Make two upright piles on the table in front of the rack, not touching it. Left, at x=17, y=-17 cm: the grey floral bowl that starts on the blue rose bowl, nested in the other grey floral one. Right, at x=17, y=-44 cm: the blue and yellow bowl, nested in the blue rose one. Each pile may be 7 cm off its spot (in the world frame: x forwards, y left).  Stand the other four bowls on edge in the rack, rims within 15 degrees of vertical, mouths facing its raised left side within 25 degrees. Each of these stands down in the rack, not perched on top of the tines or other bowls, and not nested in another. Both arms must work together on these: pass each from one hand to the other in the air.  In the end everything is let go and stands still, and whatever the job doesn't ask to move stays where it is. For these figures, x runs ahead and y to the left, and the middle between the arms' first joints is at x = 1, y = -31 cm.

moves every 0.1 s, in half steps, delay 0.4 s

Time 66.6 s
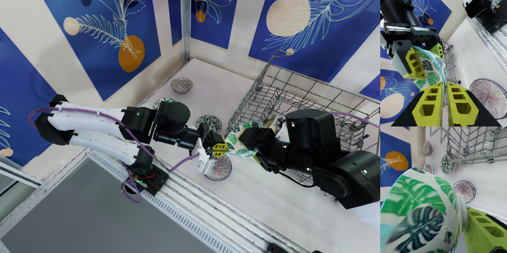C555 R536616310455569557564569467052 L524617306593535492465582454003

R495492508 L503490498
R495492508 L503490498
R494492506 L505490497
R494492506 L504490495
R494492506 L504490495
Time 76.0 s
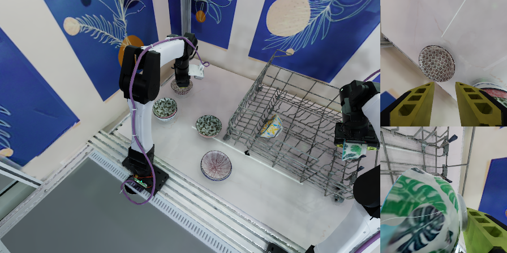C555 R639639321555582483571444457051 L485651417496595532512532406034

R512468504511502491490 L501496502
R510468505511502491490 L501496502
R508470502509500492490 L501496502
R507474503507500493490 L501496502
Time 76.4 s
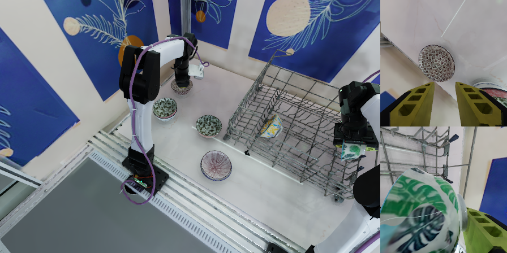C555 R640639321555582483570444456051 L485651417496595532512532406034

R506482501505500497490 L501496502
R503494501 L501496502
L501496502
L501496502
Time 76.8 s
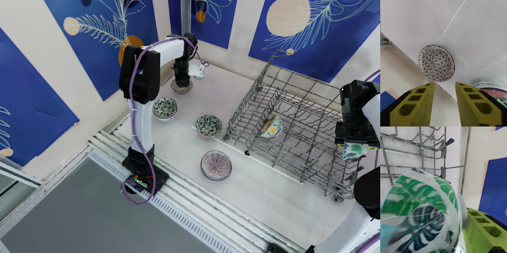C555 R641636321558580486568443454051 L485651417496595532512532406034

R499502503
R499504503
R498506501
R498508501
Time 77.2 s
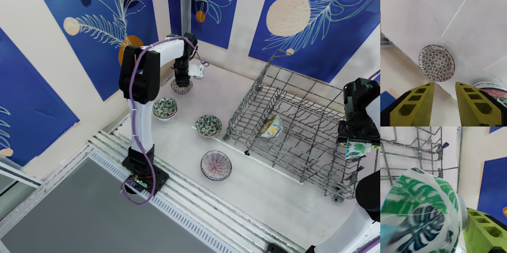C555 R641635321558580487568443453051 L485651417496595532512532406034

R498508501
R498508501
R498508501
R498508501
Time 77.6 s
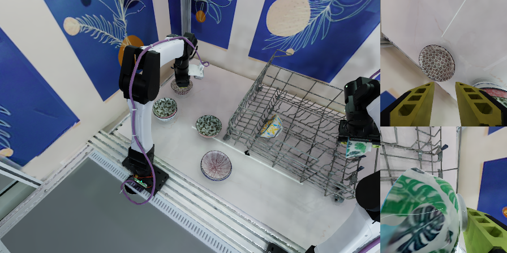C555 R641634321559580487567443453051 L485651417496595532512532406034

R498508501
R498516501 L500520496498500504500
R498526504497502502490 L498542492497500507500
R495534503 L498560489495500508500
R494542501495504503490 L501572490495500508500
R494550501493504504490 L503566501
R492558502491504505490 L504566507
R491562501491504505490 L503570512
R489560502491504505490 L502574515499500506500
R489550502493504504490 L501566513
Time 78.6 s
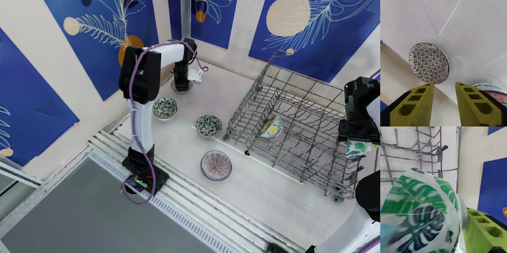C555 R641635322559580487567443452051 L484658415494596529512529405034

R487548501493504504490 L499562510494500506500
R485550498493504504490 L497556502494500506500
R483552496491504508490 L497552499494500506500
R482554497489504509490 L498550497493500507500
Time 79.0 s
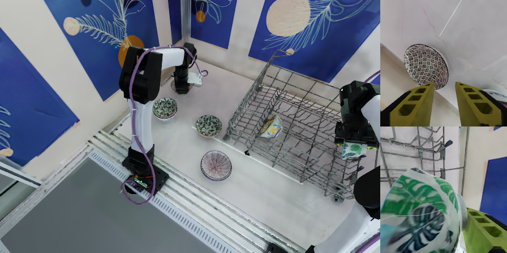C555 R641639322558580485567443453051 L485662416495595531512531406034

R480552498489504509490 L498548497493500507500
R479548501491504512490 L498546497493500507476
R481544500492506514490 L498546497493500507476
R481542500492506517490 L498546497493500507487
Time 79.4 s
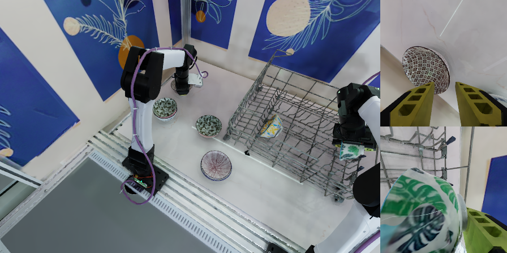C555 R641642322557580483566443452051 L485663417495595531512532406034

R483532499494504513490 L496540498494500506489
R482524494492504510490 L496532498496500505490
R483520492494502509490 L496520498
R483520492494502509490 L498508501
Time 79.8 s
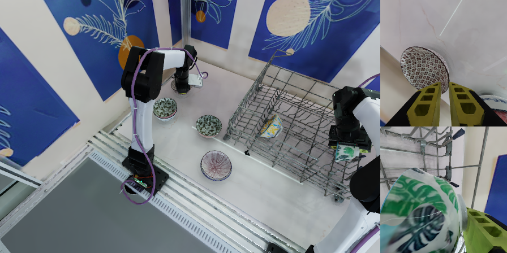C555 R641647323555581481567444452051 L485665417495595530512531406010

R483520492494502509490
R483520492494502509490
R486520492494502509490
R489516493494502506490
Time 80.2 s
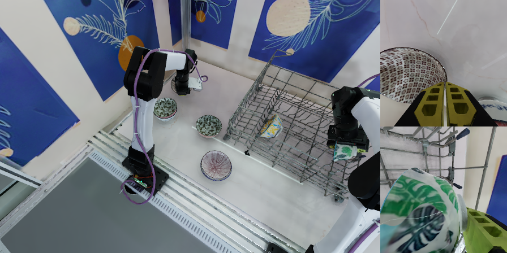C555 R641647324554582480567444452051 L484669416493596528512529405000

R492510495
R494504499 L500500496
L500500496
hold
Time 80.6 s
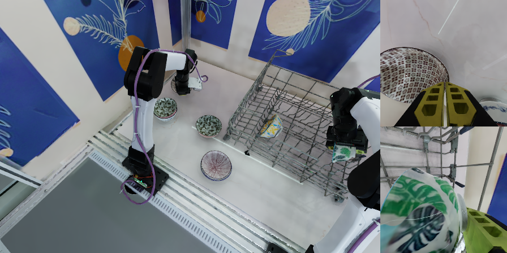C555 R640649323551583478568445452051 L484669417493595529512530405000

hold
hold
hold
R498508501501500506490
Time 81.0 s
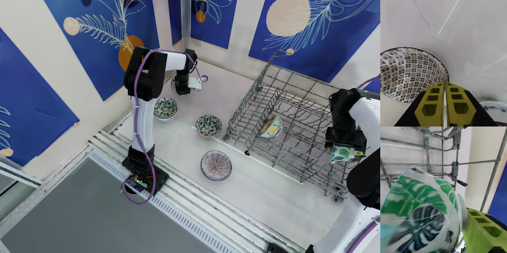C555 R639650322551583477568445452051 L484669417493595529512530405000

R498516501503502512490
R499520503506500517490
R500526504508500521490
R500528507511498522490
R501530509514498522490
R504530510515496521490
R502528508518496522490
R504524507522494524490
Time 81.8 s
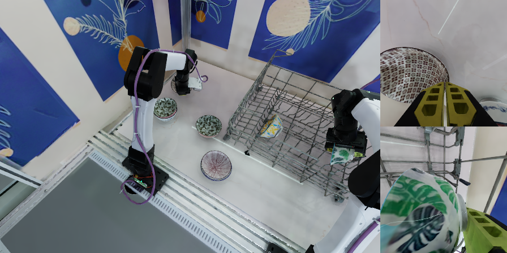C555 R639651321545586477571450451051 L484669417492595529512530405000

R503516505523494526490
R502508503526492527490
R504502502526492527490
R502496503521492520490
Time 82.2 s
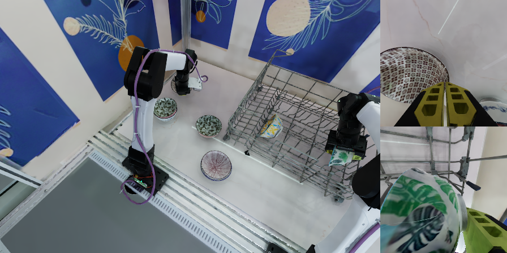C555 R640657321537591480574459447051 L484669417492595529512530405000

R504494500518492515490
R505494497513492511490
R506496494513494511490
R505498492512494509490
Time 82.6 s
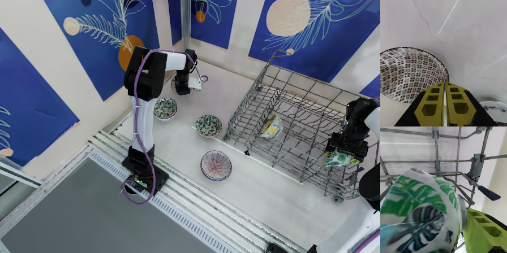C555 R641661321524596488578473443051 L484669417492595529512530405000

R505496492511494507490
R502492496509492504490
R504492495507494503490
R504492495507496503490
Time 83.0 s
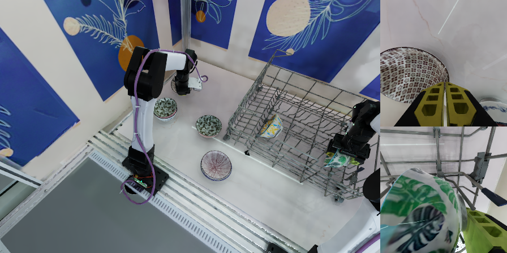C555 R641662320519598491579479442051 L484669417492595529512530405000

R504492495507498503490
R504492495507498503490
R504492495506498501490
R504492495
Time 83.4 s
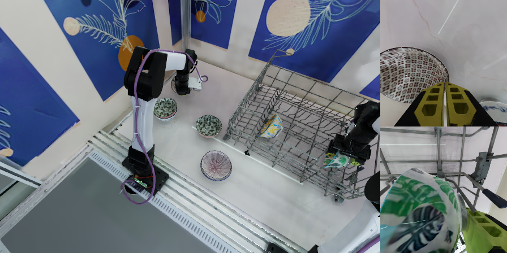C555 R641662321519598492580480444051 L484669417492595529512530405000

R503492498
R504492500
R506492501
R507492500
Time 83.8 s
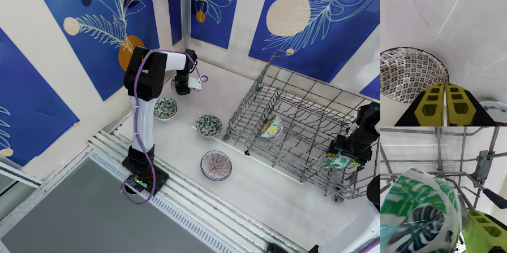C555 R641662320517598495581483444051 L484669417492595529512530405000

R506492501
R506492501502502496518 L498494504
R506492501502502496518 L497490507498500501500
R506492501501500497515 L496484509
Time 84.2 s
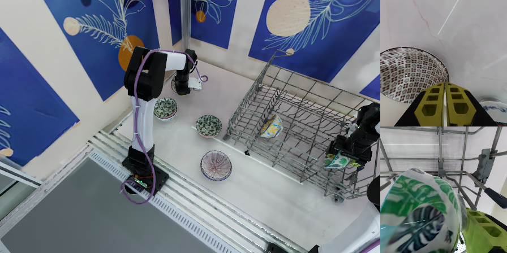C555 R641662320516599495582484444051 L484669417492595529512530405000

R511494498499502494512 L498480513
R504474495497502495512 L498474520498502501500
R498454492496502498512 L495476522
R492434491495502496512 L493478523498502501514
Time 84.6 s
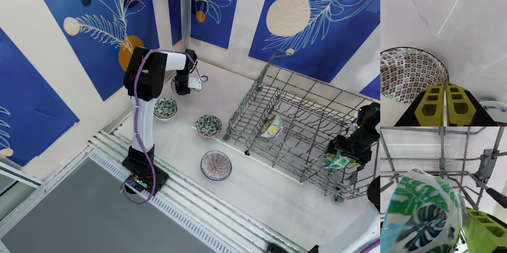C555 R640662320515599496582485444055 L484669416492596528512529405000

R489412490497502495512 L492482521497500499506
R483382496505504492514 L494472520501500497516
R480358503513504487514 L499458522504500495511
R465352500520504490516 L501452521506500494528
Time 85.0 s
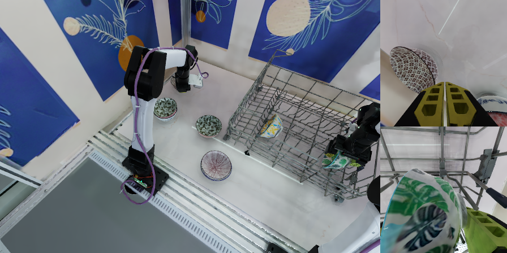C555 R640662320514599495582485445055 L484664419492595529511530405003

R449346496527504495516 L504446521506500491520
R451356497526504493516 L503456517506500491510
R448352499530502496516 L502456515506500491500
R431358495534498502518 L503464512506500494500
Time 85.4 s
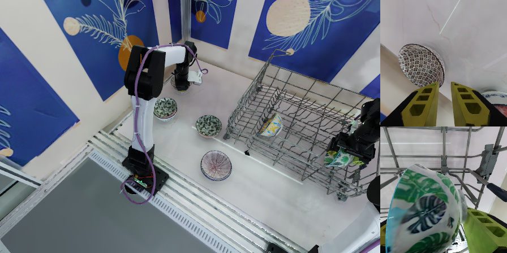C555 R638656320513599495582486444056 L484661420492595530511530405027

R441372496532498502518 L501464513507500493500
R424370490535496507517 L502466515507500493500
R406370485537494515517 L502468515507500493500
R416378488536494513517 L502468515507500493500
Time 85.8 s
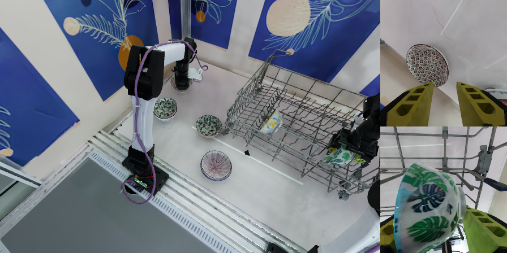C555 R633649319513599498580488441057 L484658421493595530512530405037

R420382493537492515517 L502468515507500493500
R405376497540490520519 L501470513507500496500
R411386508542490519519 L501476509505500497500
R391378506546488526519 L502484503
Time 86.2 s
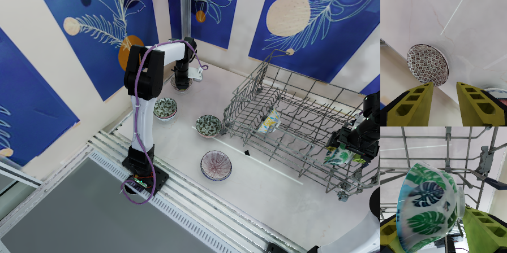C555 R629644316513599499579489439058 L484658421494595530512530405037

R399384511547486523519 L502490499
R407388517547484523519 L500494500
R390378520553484529519
R398384529554482528519
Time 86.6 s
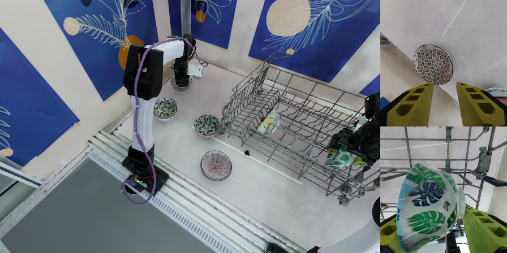C555 R625641313513599499577489437058 L484655423496595532513532406037

R404388535553482526519
R413392542555482525519
R413394546556480527519
R391382541561480531522
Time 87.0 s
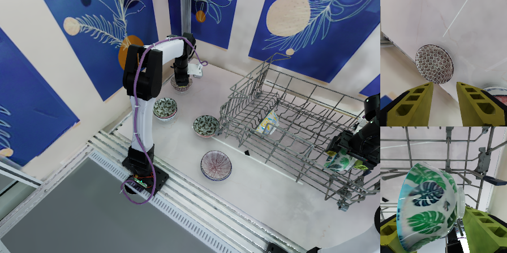C555 R621639309512599497576489436058 L484654423496595532513533406037

R392384542561480531522
R395384543561480531522
R404386547561478531522
R413392553562478528522
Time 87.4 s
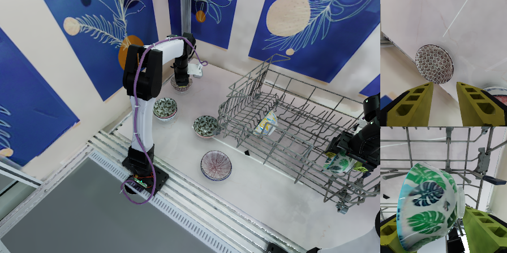C555 R620638307511599497576489436058 L484654423496594533513533406037

R418394557563478527522
R420396561563480527522
R394384553569480533522
R398388555569480533522
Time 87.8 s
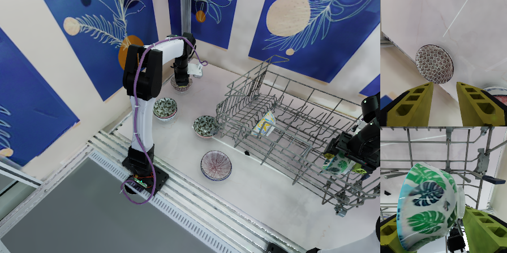C555 R617637305509599496576490436058 L484654423496594533513533406037

R403392557566482532522
R412396563566482532522
R396388564572484538522
R403392567574486537522
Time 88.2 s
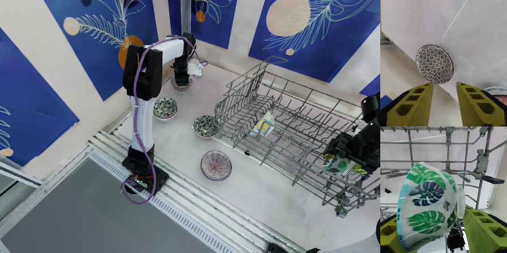C555 R614635304510599496577490437058 L484654423496594533513533406037

R408394568573488535522
R413396572573488535522
R420398577573488535522
R425402581573490535522
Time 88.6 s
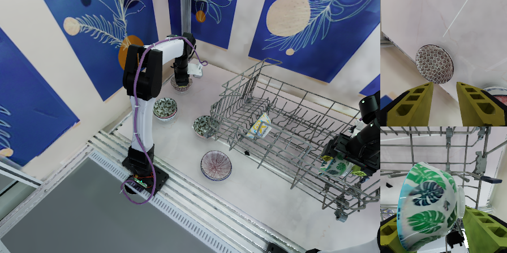C555 R611633302509600496578491438058 L484654423496594533513533406037

R426402583573490535522
R426402583573490535522
R426402583573490535522
R426402583573490535521
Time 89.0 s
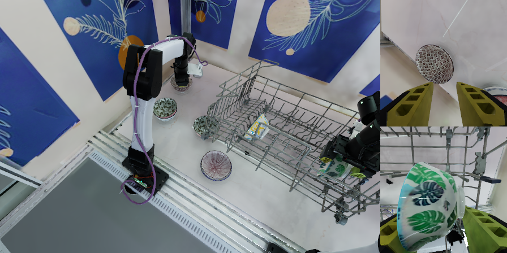C555 R609632300508600496579491439058 L484654423496594533513533406037

R426402583573490535522
R426402583573490535521
R426402583573490535521
R426402583573490535521
R500500500500500500522
R500500500500500500521
R506502506503500501522
R505494511507500503521
R499488510507502503521
R494488509506504506522
R491488508507504507522
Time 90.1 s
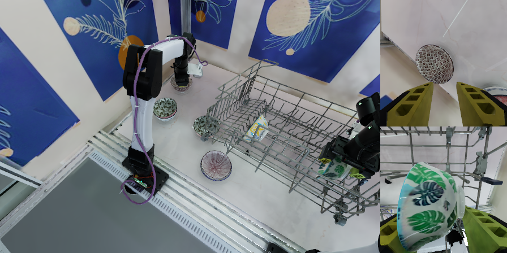C555 R610634300509599495580490440058 L484654423496594533513533406037

R491488508507504507521
R491488508507504507521
R491490508507504507521
R493492507503504505521
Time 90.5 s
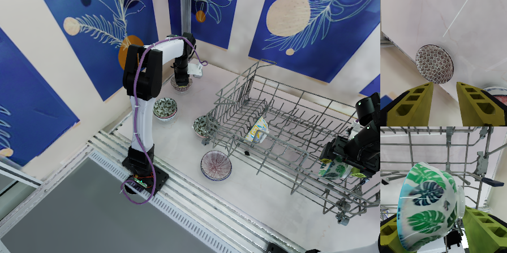C555 R611634301511599495580489442058 L484654423496594533513533406037

R497498502501502502521
R500500500500500500521
R500500500500500500521
R500500500500500500521
R500500500500500500521
R500500500500500500522
R500500500500500500521
R512508509503498498521
R526516519508498498521
R537524529511498495521
R544530534514498496521
R548532541516498495521
R550536547517500494521
R552536550517504494521
R553540556519506493521
R554542561521508492521
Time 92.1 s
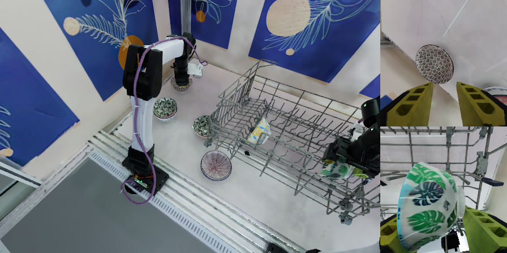C555 R615636301510599498583490444058 L484654423496594533513533406037

R556542564523510491522
R560538571523512488521
R564536574525512487521
R568536576526514484522
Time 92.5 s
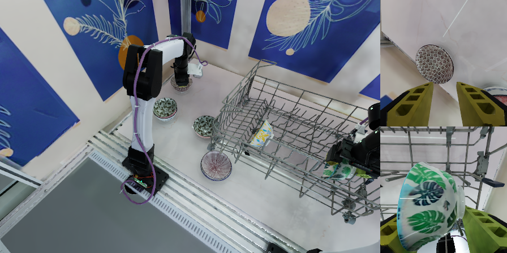C555 R619640302509600499585492447058 L484654423496594533513533406037

R568534573527514483521
R568534569527516486522
R567532567527518486521
R566530565527520486522
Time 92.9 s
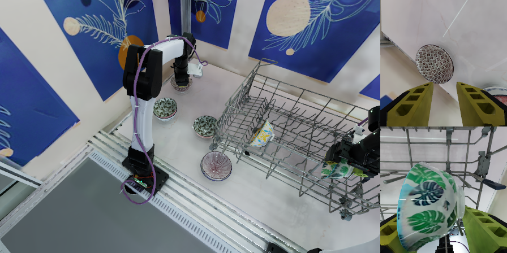C555 R623645306508600502586494449058 L484654423496594533513533406037

R562524563527522486522
R559518562527524486522
R555514560526524484522
R556514557524524485522
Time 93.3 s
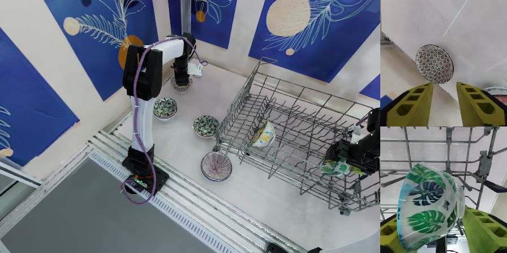C555 R627650309509600505587495451058 L484654423496594533513533406037

R558514556523524484522
R561514557523524484522
R563514557525524483522
R562512556523524481522
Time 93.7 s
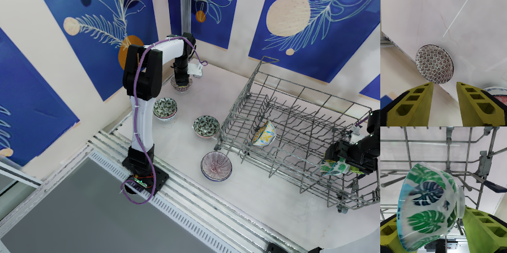C555 R628652311507600506587497451058 L484654423496594533513533406037

R560508555523526481522
R556504553523526481522
R555504551523526481522
R554502549522526482522
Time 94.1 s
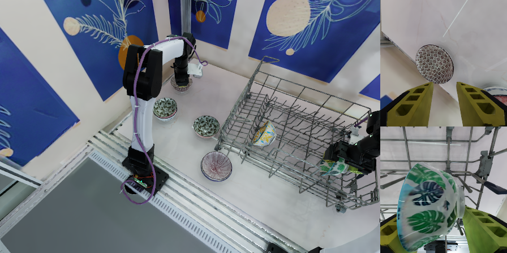C555 R629654312506600507588498452058 L484654423496594533513533406037

R554502549522528482522
R551502549523526484522
R547498546523526484522
R545492543523526484522
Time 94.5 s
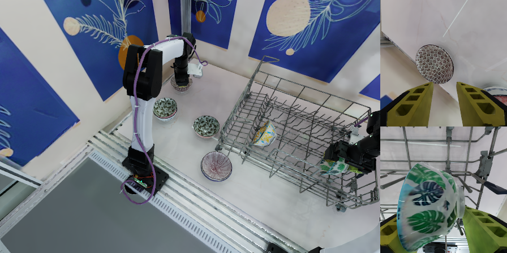C555 R630655312506600507588498452058 L484654423496594533513533406037

R539490537519524486522
R535490530516524488522
R528492523513518490522
R523496507504508491511
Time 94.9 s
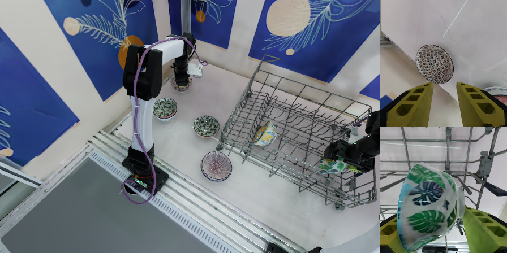C555 R632656315508599510587498451058 L484654423496594533513533406037

R490522473484488500500
R479536459474480504500
R478538457473480505500
R478536457474480504500
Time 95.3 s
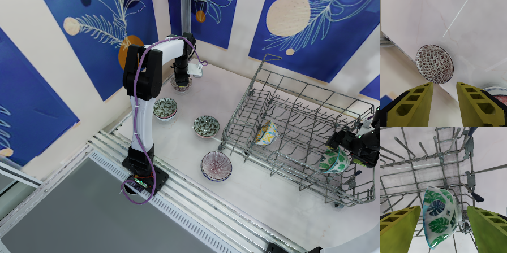C555 R639651324518595526576503435080 L484654423496594533513533406037

R479536459474480504500
R479534459475482506500
R480532460478486506500
R481528465480488505500
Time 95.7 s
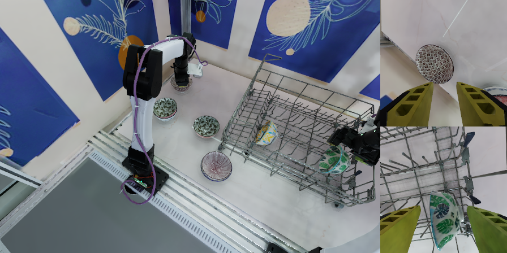C555 R639651324519595526576502435080 L484654423496594533513533406037

R483526468481490507500
R484524470483492506500
R485522472484494508500
R486520473486496508500
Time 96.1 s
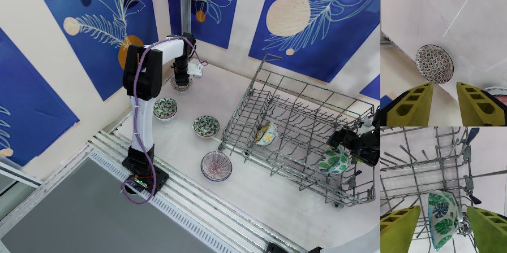C555 R638652323519595524579500439079 L484654423496594533513533406037

R487516480490500506500
R490516483491500508500
R491514485493502507500
R493510488494502506500
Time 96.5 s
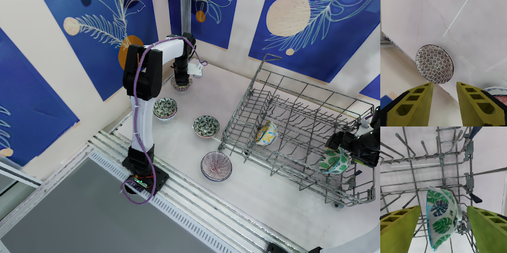C555 R638653322518596521581497442079 L484654423496594533513533406037

R493510493497504507500
R494510494497504507500
R494510494497504507500
R494508494497504507500
